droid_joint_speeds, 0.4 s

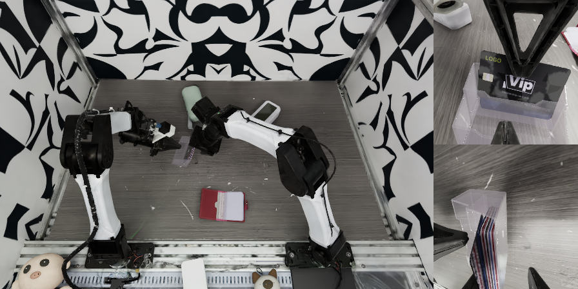R joints 44 127 103 -45 -14 59, 344 80 74, 8 43 -90, -21 -87 -44, 41. L joints 3 125 77 -46 64 97, 367 156 52, -4 -90 -42, -100 4 0, 0. Camera -93 18 839, 51 -1 -86, 0 -100 1

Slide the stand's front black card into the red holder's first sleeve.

[-0.01, -0.03, -0.01, -0.02, 0.00, -0.01, 0.56, 0.00, 0.00, 0.00, 0.00, 0.00, 0.00, 1.00]
